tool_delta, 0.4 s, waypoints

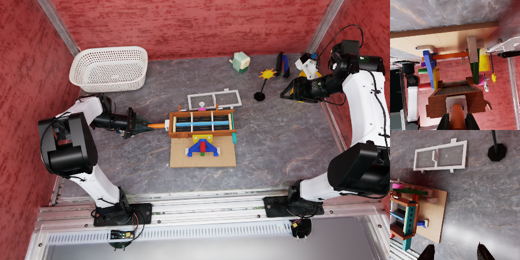R 299 591 458, -46 81 35, 89 44 16, 39. L -185 708 415, 89 45 8, -3 -13 99, 15. Camera 831, -2 87 49, 100 2 0

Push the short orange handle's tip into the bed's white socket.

R500500500500500500501 L499502501485500528485
